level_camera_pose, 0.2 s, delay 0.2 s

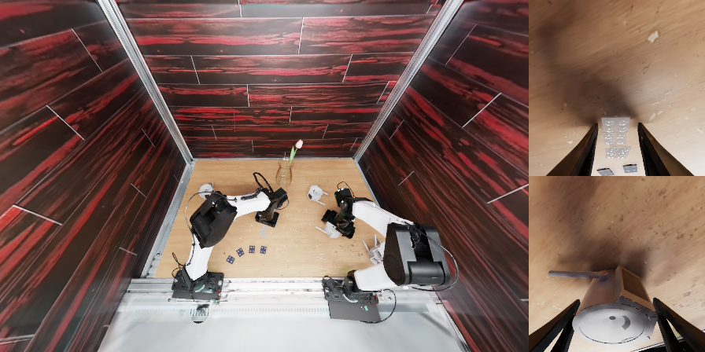R 333 764 286, 0 100 1, 78 1 -63, 94. L 9 782 323, 0 100 1, 94 0 -35, 52. Camera 795, 0 78 63, 100 1 0
R583691322500600501578501437094 L502696331500600501594500465052

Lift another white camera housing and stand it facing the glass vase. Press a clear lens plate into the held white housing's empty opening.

R583692322500600500579500438094 L502696330500600500594500466052
